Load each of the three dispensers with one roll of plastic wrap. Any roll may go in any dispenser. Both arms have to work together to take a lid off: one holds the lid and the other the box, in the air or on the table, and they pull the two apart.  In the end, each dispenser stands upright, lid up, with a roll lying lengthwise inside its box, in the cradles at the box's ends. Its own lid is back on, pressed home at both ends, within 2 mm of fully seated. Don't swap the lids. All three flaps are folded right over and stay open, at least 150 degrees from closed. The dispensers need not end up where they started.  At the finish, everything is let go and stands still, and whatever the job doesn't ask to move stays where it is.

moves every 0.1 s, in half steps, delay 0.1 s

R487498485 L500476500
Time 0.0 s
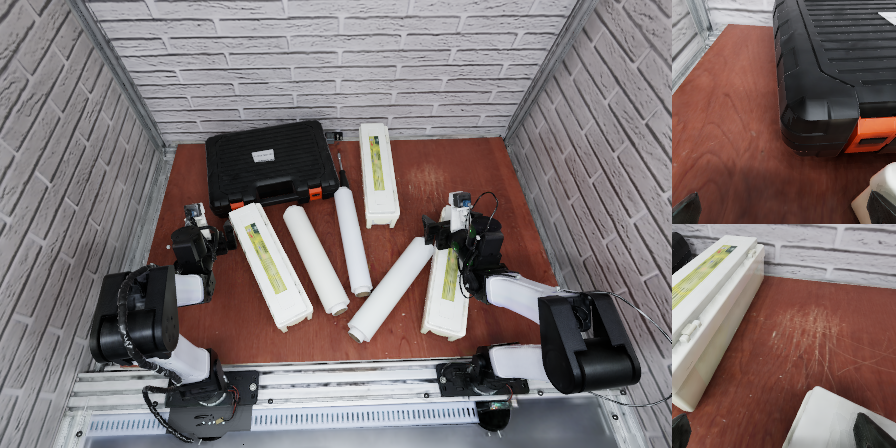C560 R574692371480537591597498522097 L419704366484544589598499518096

R473498471500498500500 L500454500
R454496450500494500500 L504428498498500500500
R447494437 L506408502498498498500
R447496435500498502500 L506412500494498498500
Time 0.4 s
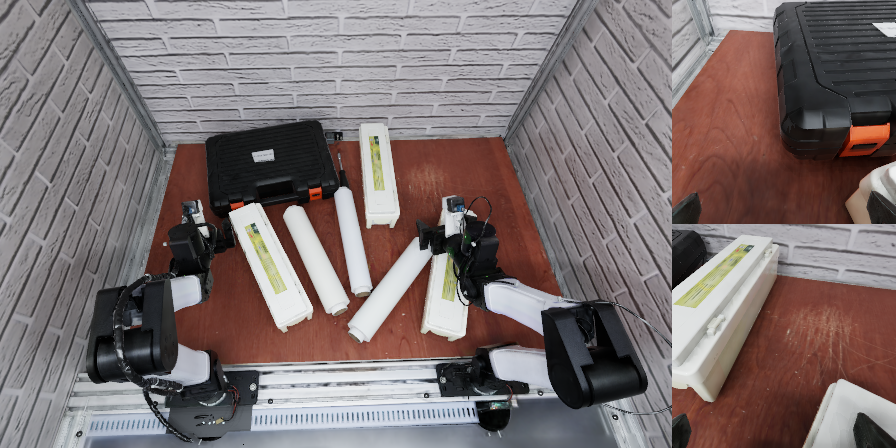C560 R566691364476536590596497527097 L419695366484542589598499518096

R449500433498500502500 L521452487480496493500
R455504434496502502500 L531488476466492490500
R457506434496504502500 L538510468461490488500
R480508457496506502500 L521512471468490490500
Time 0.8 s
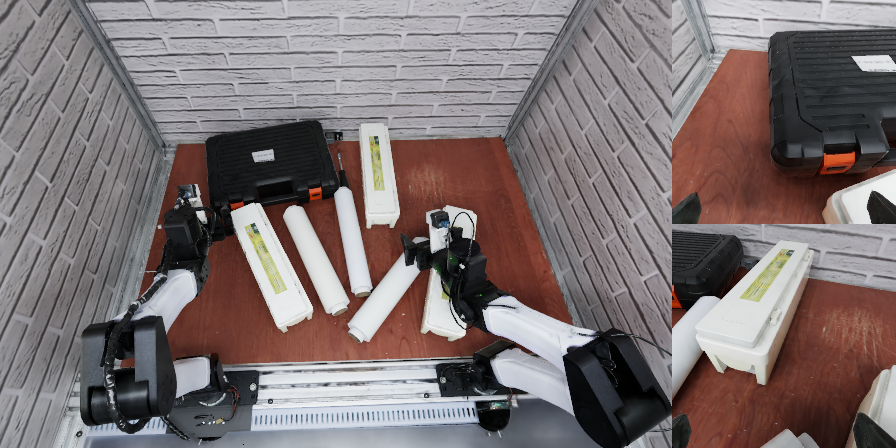C560 R554689353469535589594497534097 L425687366485550586598498518096

R482510457494508500500 L520508469468488492500
R476510451494508500500 L524504467468486490500
R457504436496504500500 L536496468466486490500
R478506455498506500500 L521492473476488493500
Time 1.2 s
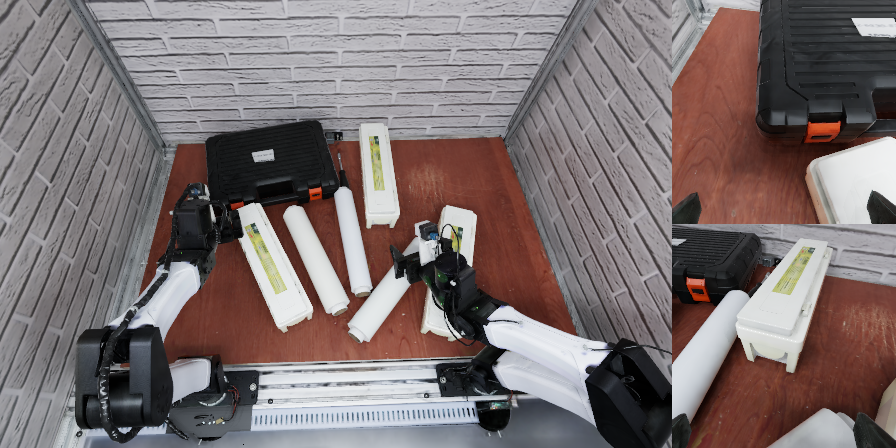C560 R546688345466535587593498537097 L430688362486563576598496521096

R486508459498510500500 L518496469474486493500
R482506457498510500500 L522500463470484493500
R461502440498504500500 L534494464466486490500
R478500461500508502500 L523496473474488493500
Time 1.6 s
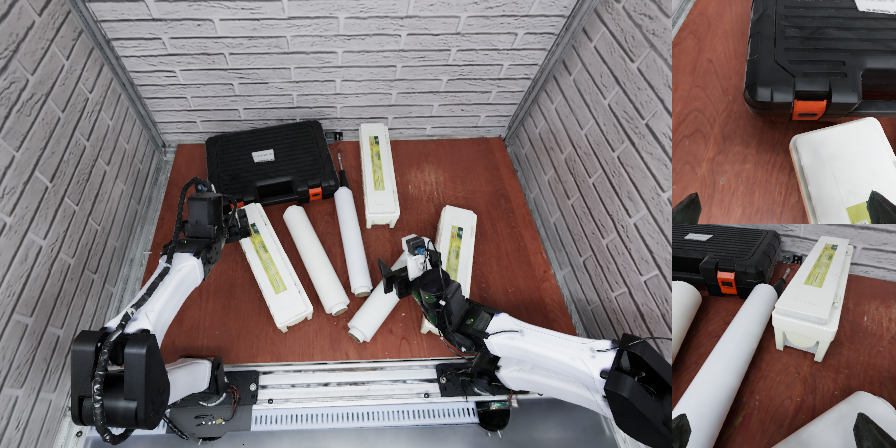C560 R539690336464537585591497540097 L436687359486572568597495525096

R480492467500510502500 L518508467468486492500
R472484465502510504500 L522514461464484494500
R453480448502506506500 L534508460460486492500
R470482464502508506500 L522502467470488495500
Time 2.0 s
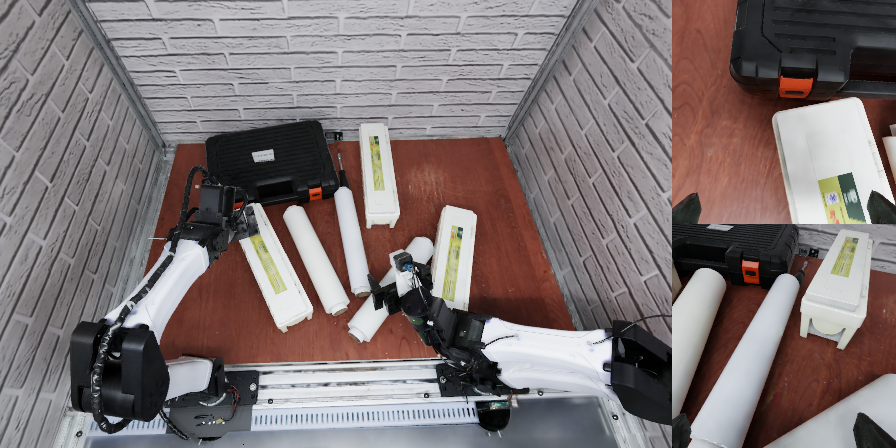C560 R531690326461538584590496544097 L442687357488582556595494530096

R476484469502510504500 L518504463470486495500
R472484463504510504500 L522508457466486494500
R453484448504506504500 L534504458462486492500
R468484464502506506500 L524502465470490495500
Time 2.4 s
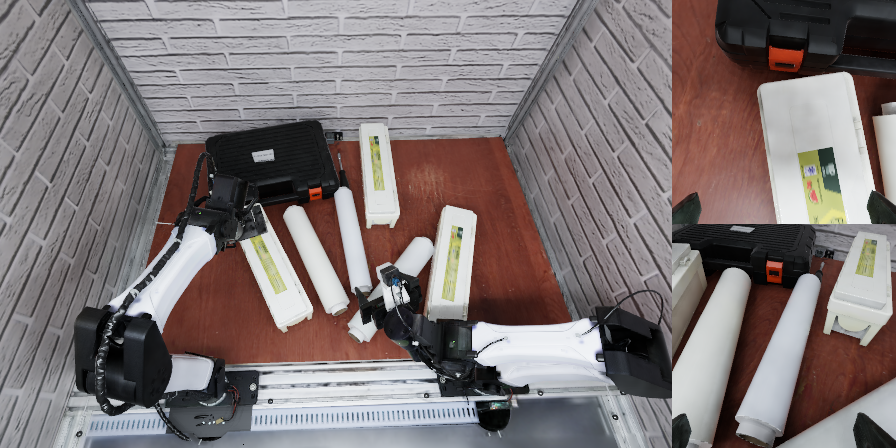C560 R525689319459538583589496545097 L446687354488588546594495535096

R474484469502510506500 L524504461468488494500
R470484462504508506500 L528506455464488492500
R453484446504504504500 L540502456460488490500
R470486462504506504500 L528502459468490492500
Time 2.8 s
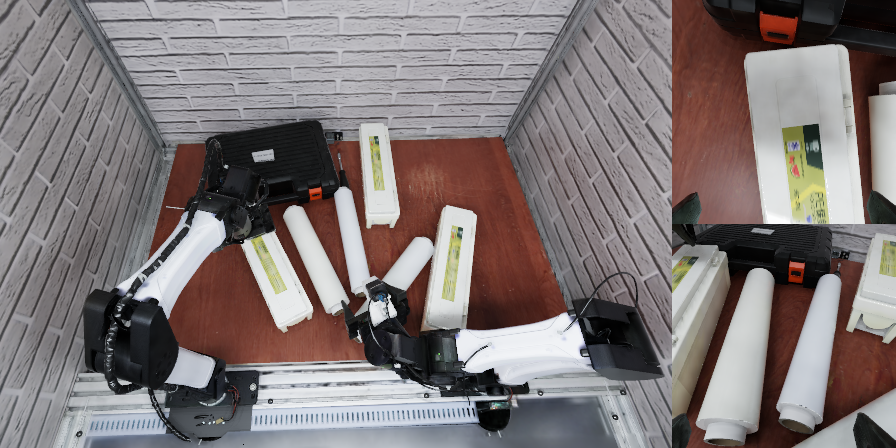C560 R517688311457537582588497547097 L451687351490594534592496539096

R474486467504508504500 L528502455466490492500
R470486460504506502500 L531502449462490492500
R453486446 L541500450458490490500
R468488462 L528502455466492494500
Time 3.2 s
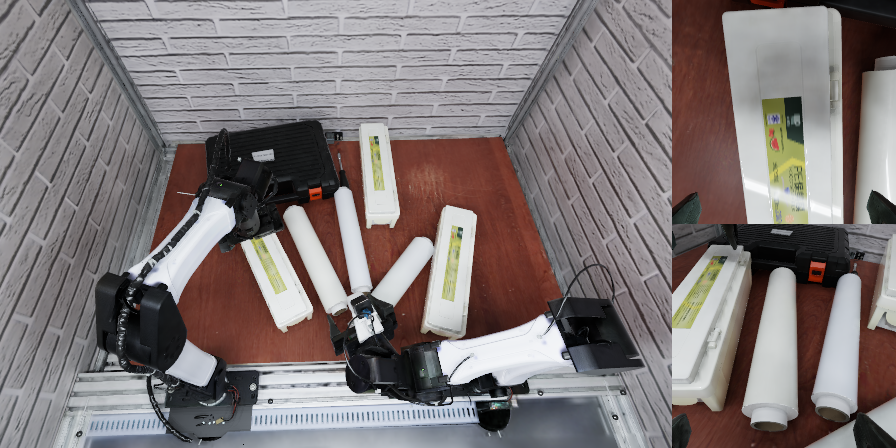C560 R509687303456537582587498549097 L456687349494597522590496543096

R476488469504506502500 L518502455470492497500
R481492471504506500500 L510500458474492497500
R474490465506502500500 L510498464478494497500
R476490467506502500500 L510498468480496499500
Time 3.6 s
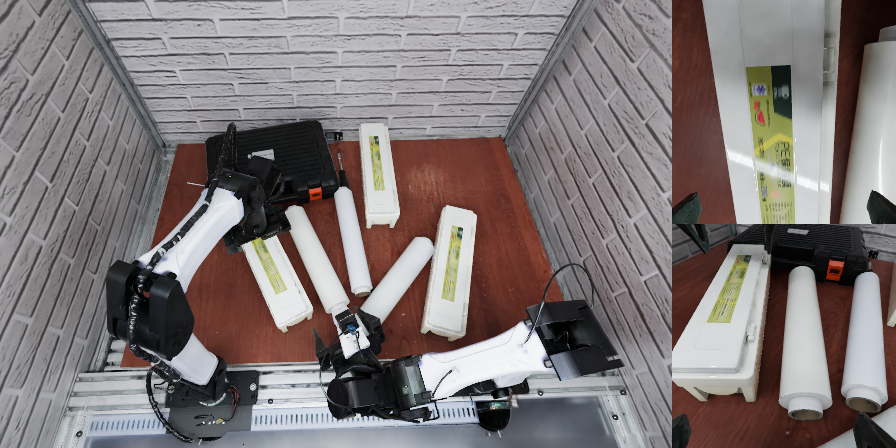C560 R503686296454537581587499550097 L459687346496599513589497546096

R485490477506504500500 L509498470480496499500
R493490488506504500500 L507498474484496499500
R494490490506504500500 L503498476486498501500
R494490492506504500500 L499498476488498501500
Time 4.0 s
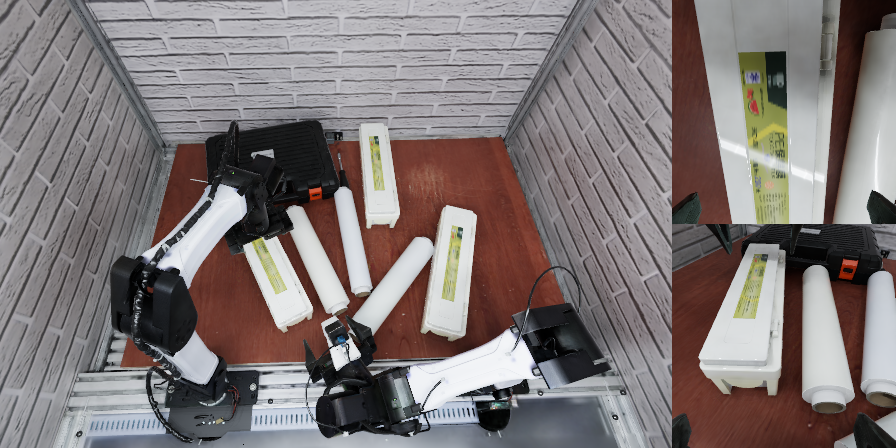C560 R500686293453537580586499550097 L461687345497599510588498547096

R491490488506504500500 L499498476488498501500
R493490488506504500500 L499498478488498501500
R493490488508504500500 L497496480490498504500
R494492490508504500500 L497498482490500504500
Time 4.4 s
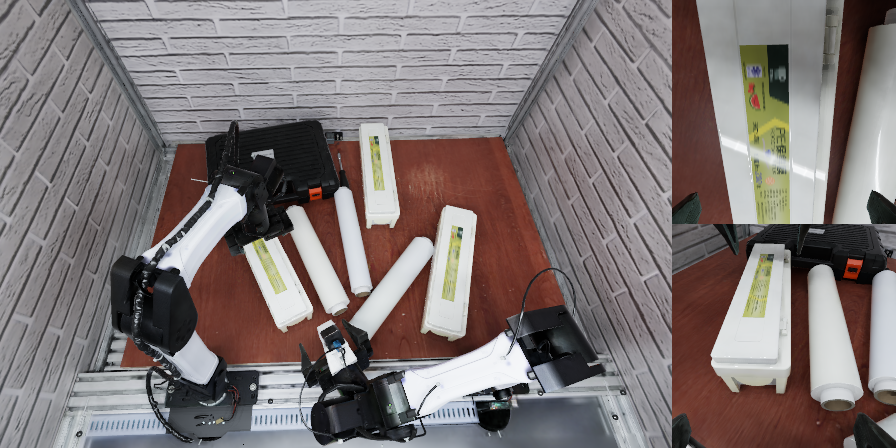C560 R498686290453537580586500551097 L461687344497600508588499547096

R496492494508504500500 L499498486494500502500
R500490498506504500500 L496500492
R504490500506504500500 L498500496
R504490502506504500500
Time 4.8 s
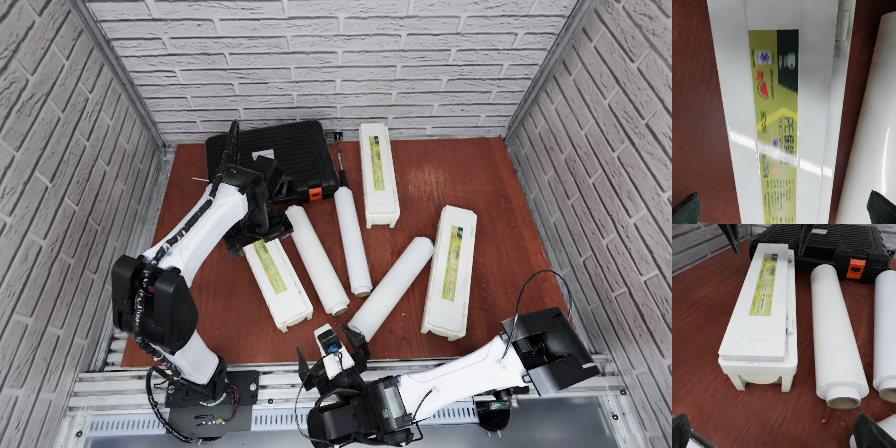C560 R497686289453537580586500551097 L460687342496600505588501547096

R504490502506504498500
R504490502506504498500
R502492500506504500500
R504496500
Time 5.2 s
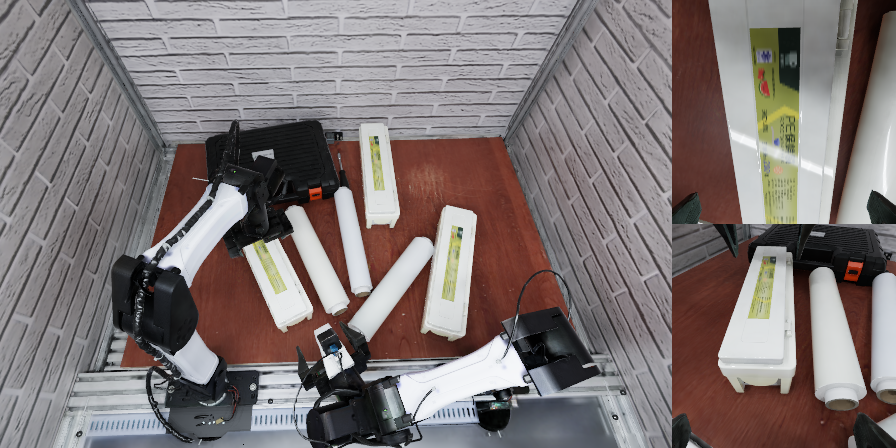C560 R497685290454536581587499550097 L460687342496600504588501547096

hold
hold
hold
hold
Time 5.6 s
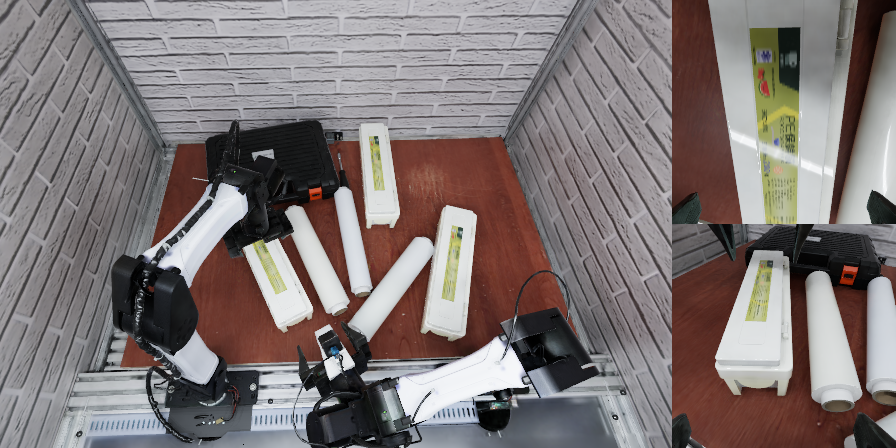C560 R497685290455535582587498549097 L460687342496600504588501547096

hold
L504524494
L509546488
L507542486
L508538492
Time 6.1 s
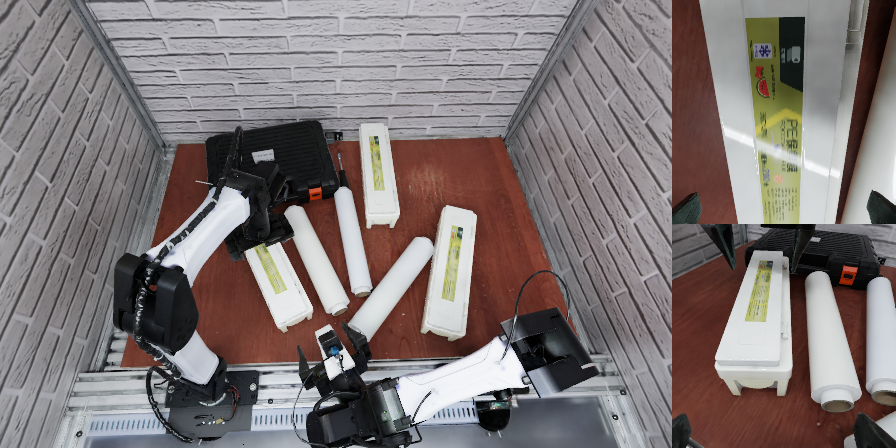C560 R497685290455535582587498549097 L461693340495600502588503547096

L508530502506498498500
L506536498
L504532496
L504528498
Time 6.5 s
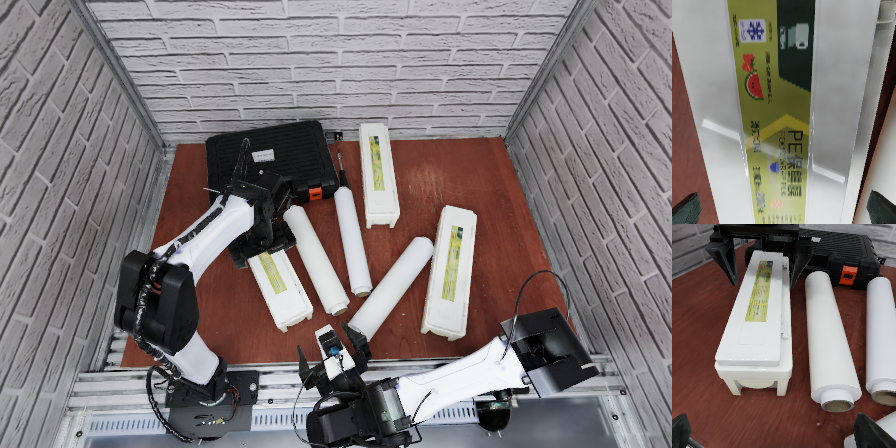C560 R497685290455535582587498549097 L462698340496600502588503547096

L504522500
L504514500
L502514500
L500516498
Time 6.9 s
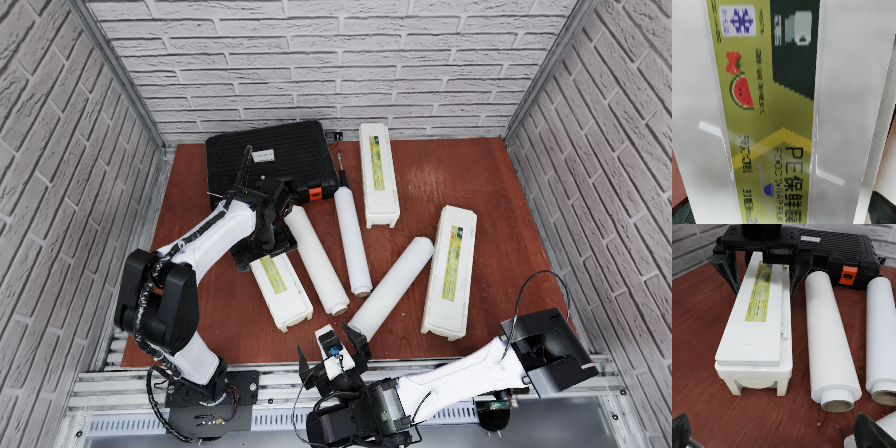C560 R497685290455535582587498549097 L462701340496600504588501548096

L500520496
L500522496
L500516498
L500512498
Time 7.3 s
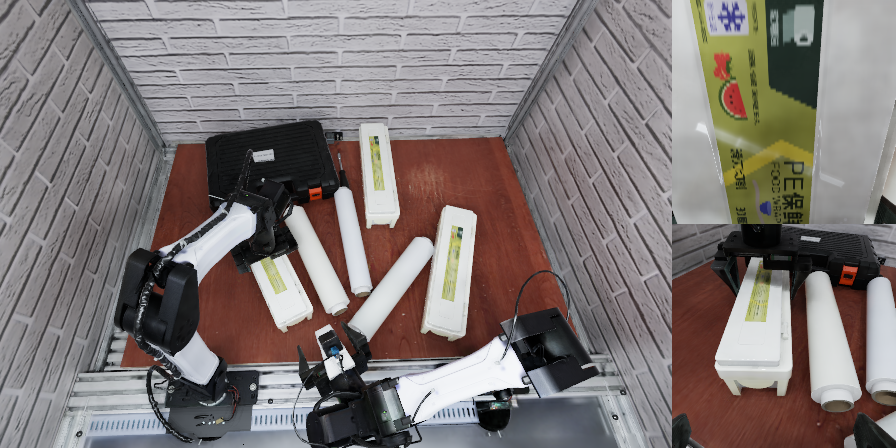C560 R497685290455535582587498549097 L462703340497600504588501548096

L500508496
L498508494
L498508494
L498508494
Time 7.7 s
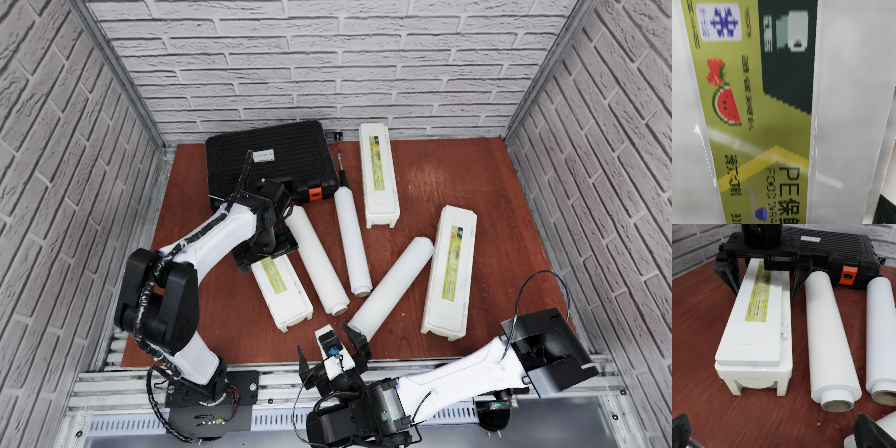C560 R497685290455535582587498549097 L462703340497600505588500548096

L498508494
L498506496
hold
hold
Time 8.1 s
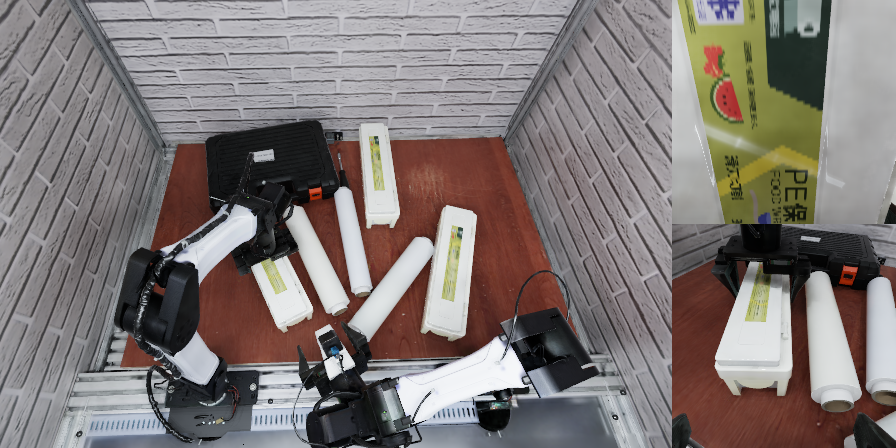C560 R497685290455535582587498549097 L462704339497600504588501548096

hold
hold
L500500500500500500460
L500500500500500500460
L498500500500500500460
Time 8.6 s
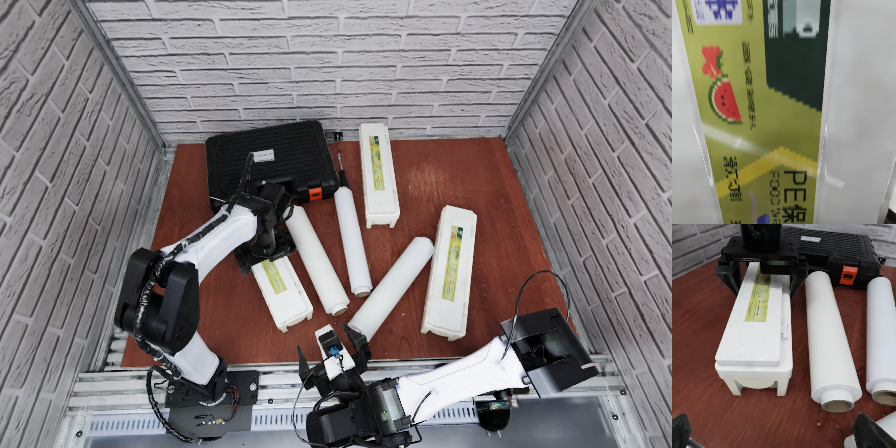C560 R497685290455535582587498549097 L462704340497600504588501548087

L498500500500500500460
L498500500500500500460
L504490490
L509480478
L520474455
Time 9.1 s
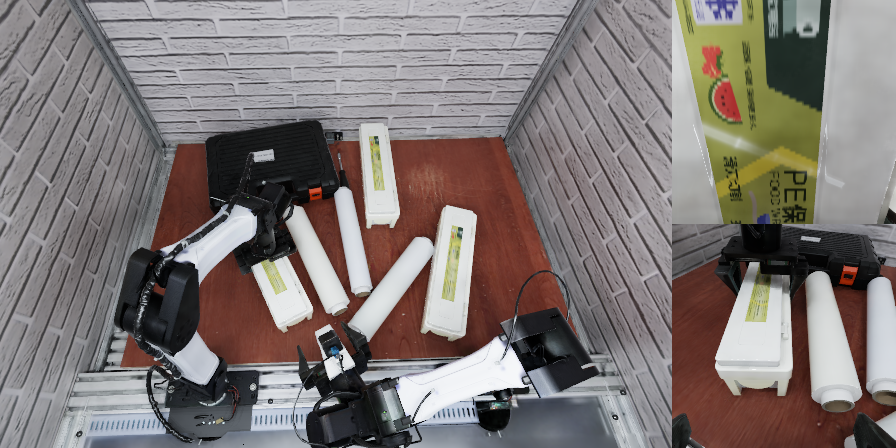C560 R497685290455535582587498549097 L463704339496600504588501548087

L529466431
L523472433502496500490
L514480451502494500490
R490514494 L503492476502492500490
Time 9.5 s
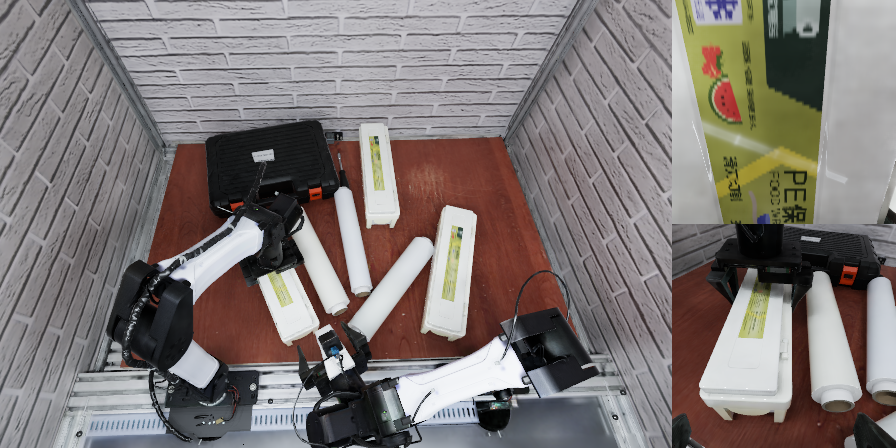C560 R497685290455535582587498549097 L468702330496600504589501546087

R481530485 L498498490502494500490
R473554479 L498504498
R471568477 L500510502
R477560481 L500510504
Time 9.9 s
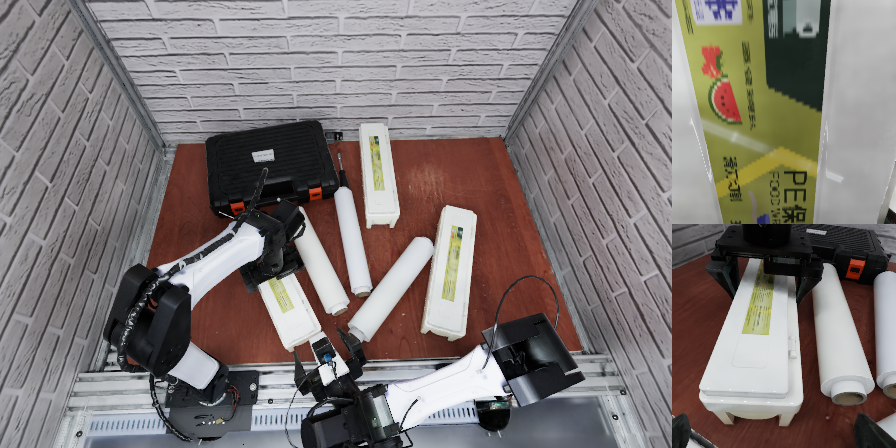C560 R494693287455536582586494550097 L467704328495600503588502548088

R484552491498502508500 L500506500
R488540497498502510500 L500506502
R494538502498502510500 L500506502
R502540504 L500506502
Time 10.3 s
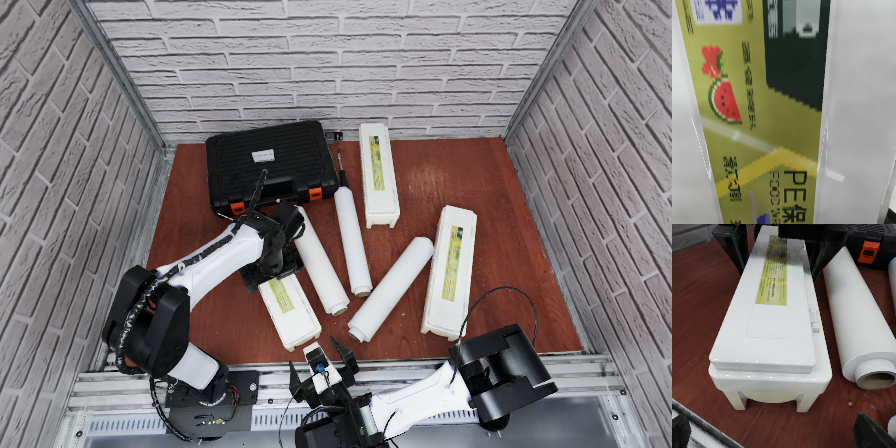C560 R491700285454535581586497550097 L467704328496600504588502548088

R506540508 L500506502
R506528508 L500506502
R506524508 L500506502
R508524508 L500506502
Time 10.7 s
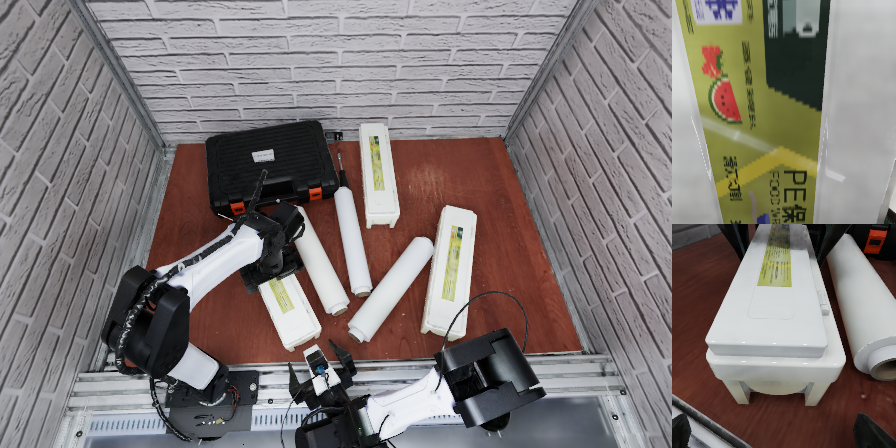C560 R491704285453535581587499550097 L467704328496600504588501548088

R509528510 L500506502
R511530511 L500506502
R511530513 L500506502
R511524513 L500506502
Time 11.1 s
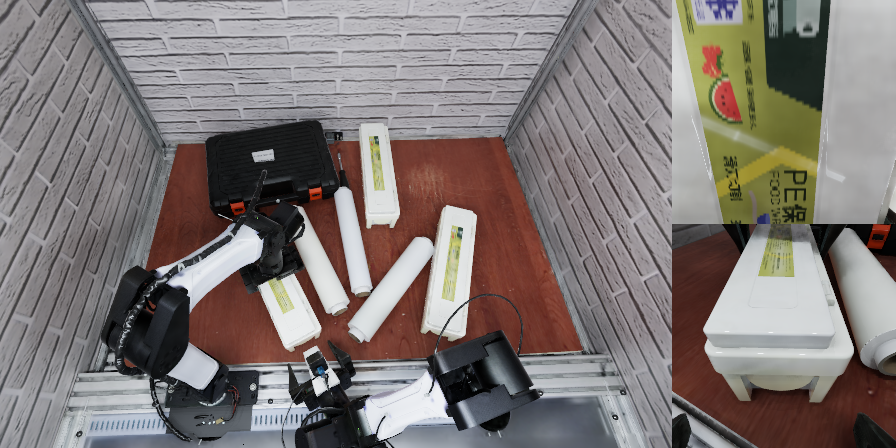C560 R490707285453535581587500550097 L467704328496600504588501548087

R513518513 L500506502
R511512511 L500506502
R511512511502502494500 L500506502
R513512511502502494500 L500506502
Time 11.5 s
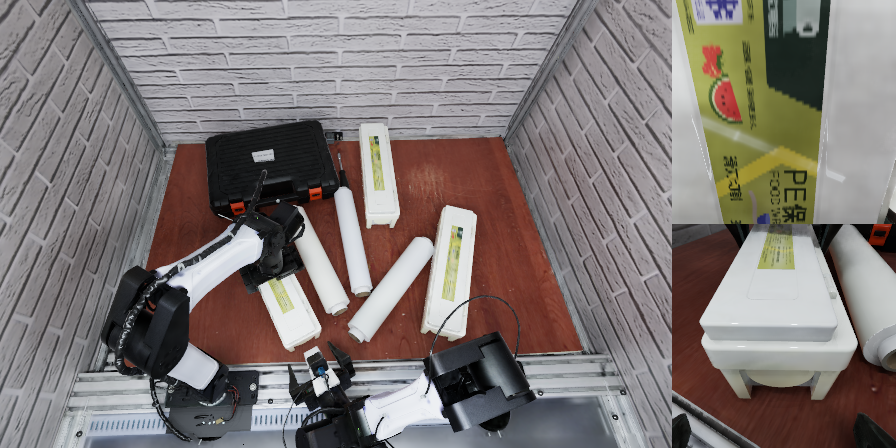C560 R490708285453535581586501550097 L467704328496600504588501548087

R513512511502502494500 L500506502
R512510509502502494500 L500506502
R508508506 L500506502
R504504506 L500506502
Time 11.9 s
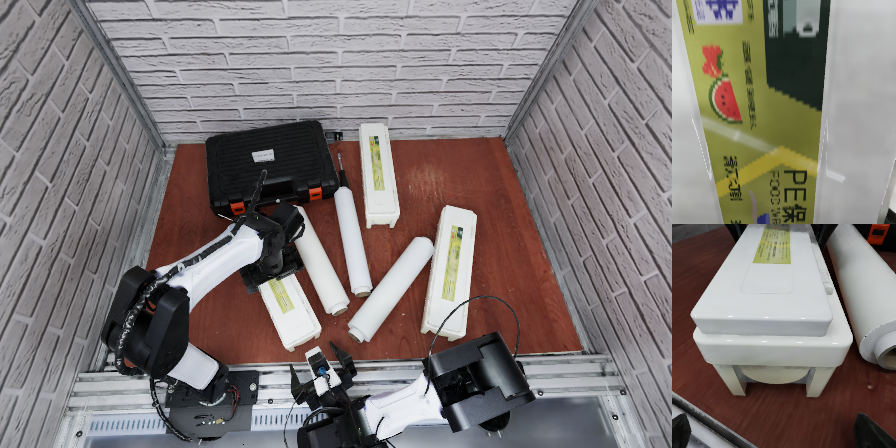C560 R491709285453535581587499550097 L467704328496600504588501548087

R504502504 L500506502
R504500502 L500506502
L500506502
L500506502
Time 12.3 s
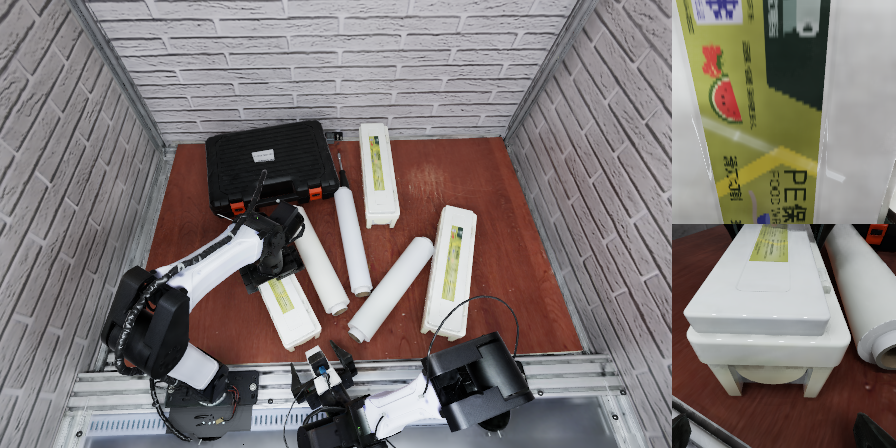C560 R492710285454535582587498550097 L467704328496600504588501548087

L500506502
L500506502
L500506502
R491508512 L500506502
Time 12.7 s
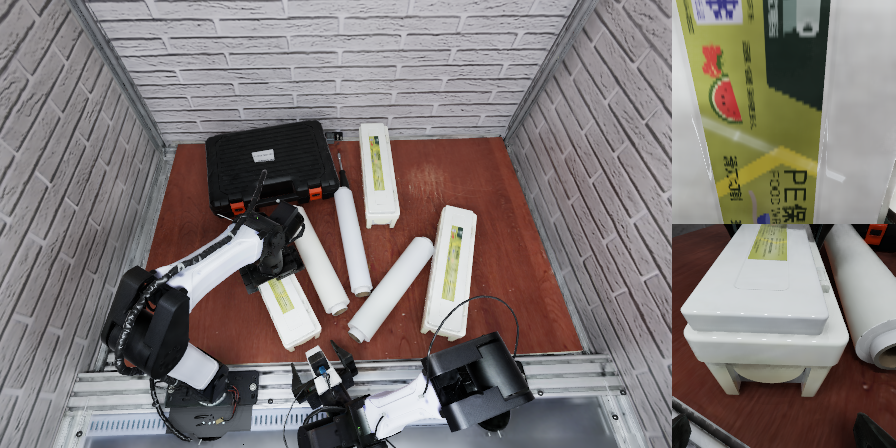C560 R492710286454535582587497550097 L467704328496600504588501548087

R483518521500502502500 L500506502
R470524543 L500506502
R457524554500502502500 L500506502
R456512548 L500506502
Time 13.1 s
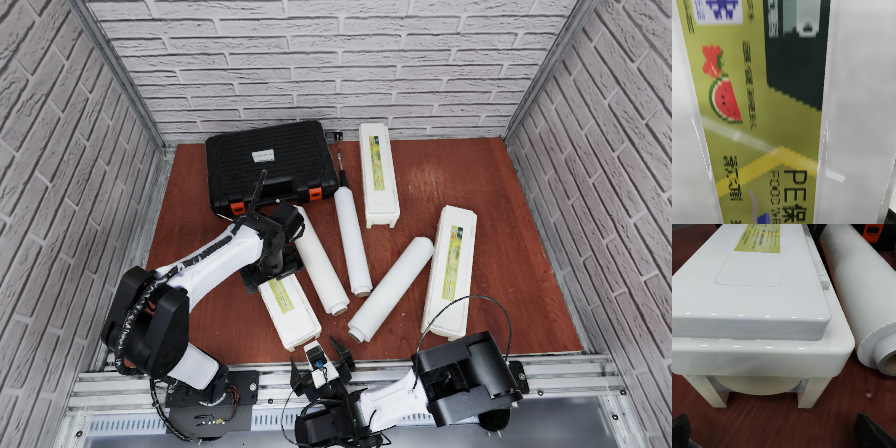C560 R490714293458535584589495546097 L467704328496600505588501548087

R458502532498496506500 L500506502
R465492516498494506500 L500506500
R473490511498496506500 L500506500
R478492501498496506500 L500506498
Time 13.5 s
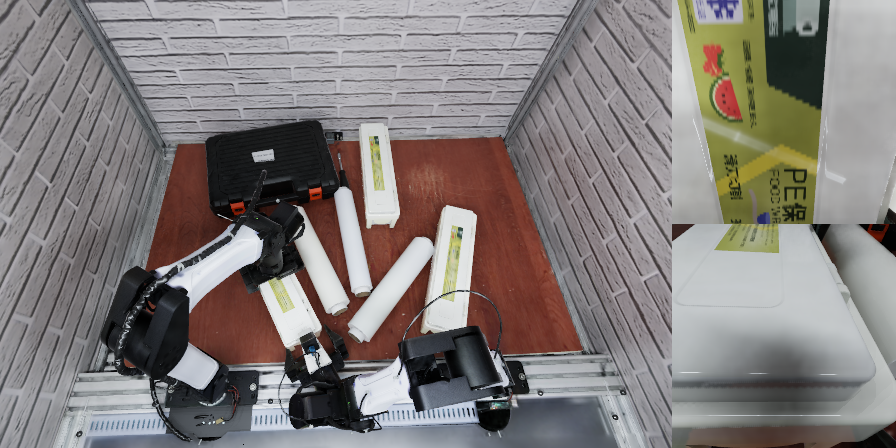C560 R487715297458535584588495547097 L467704329496600505588501548087

R482492493498496506500 L500506498
R484494491498496506500 L500506498
R484494493498496506500 L500506498
R484494495498498506500 L500506498
R486494495498498506500 L500506498
R486494495498498506460 L500506498
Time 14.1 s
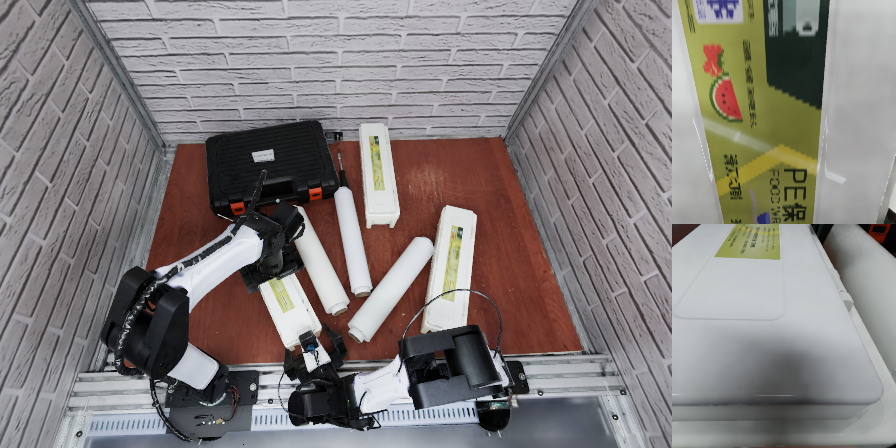C560 R487715297458535584588495547097 L467704329496600505588501548087

R486494495498498506460 L500506498
R492494500500500504460 L498506496
R492494500500500504460 L498506496
R492494498500500504460 L498506496
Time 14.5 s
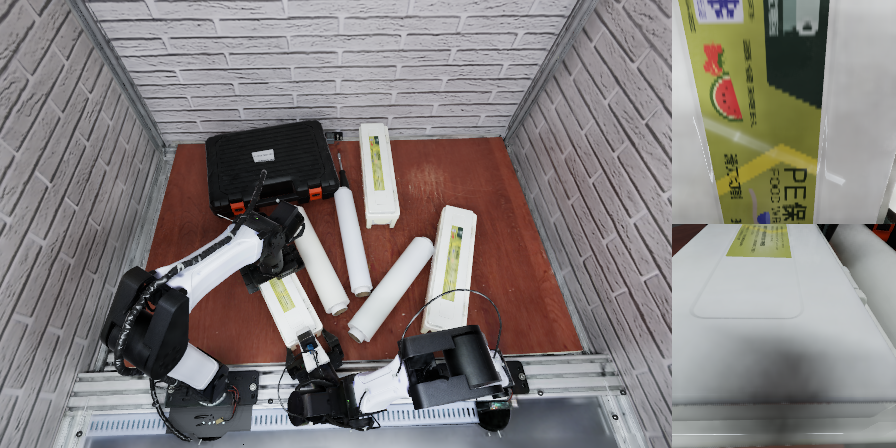C560 R486715297457535583588497547083 L468704329497600506587500549087

R492494498 L498506496
R492494498 L498506496
R492498500 L498500496494502510490
R494500500 L498492496489502519490
R496504500 L500488498485500527490
R496508498 L498484496480500531490
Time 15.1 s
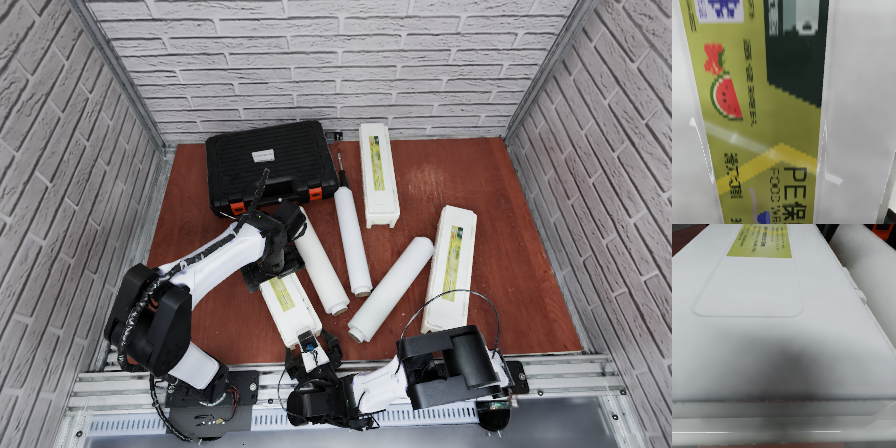C560 R486715297457534583589501546083 L468704330491600503588506547087

R498512496502496494490 L498480492485498525490
R500516494503494488490 L498476490487494519490
R500516494503492486490 L499472488491494512490
R502516494501494488490 L500468490494494504490
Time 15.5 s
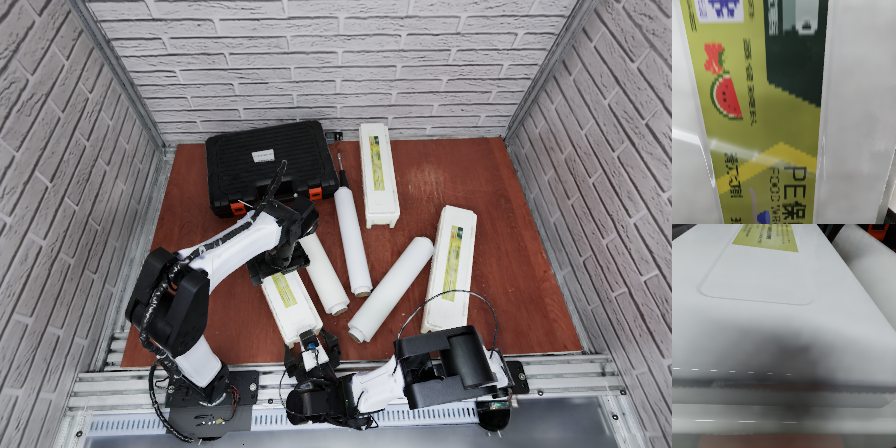C560 R485714298457533584589502545083 L468702330481598498587518546087

R502514494498494490490 L500470496498496496490
R502514494498496492490 L500468502503496488490
R502512494496496494490 L496472506507498478490
R502512494496496494490 L494474510511500471490
